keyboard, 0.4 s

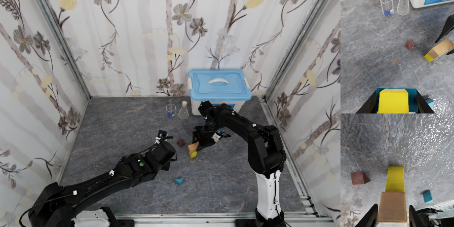R 129 820 469, -39 91 -16, 36 -1 -93, 41. L -34 745 386, 17 72 67, 97 0 -25, 50. Camera 905, 0 77 63, 100 0 0

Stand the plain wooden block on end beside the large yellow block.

R> a1 s1 x20 L> x6
